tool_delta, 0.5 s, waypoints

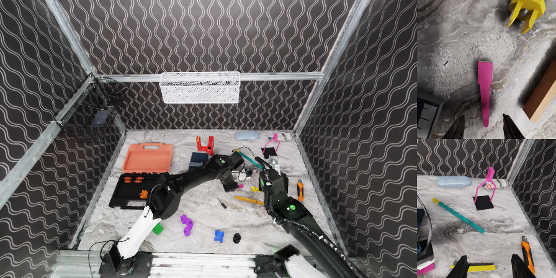R 249 646 374, 32 44 84, 95 -22 -24, 46. L 98 836 412, 29 95 8, 25 1 -97, 42. Camera 870, -2 75 66, 100 3 0

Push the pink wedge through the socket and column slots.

R499500500501500500501 L492500520501499500499
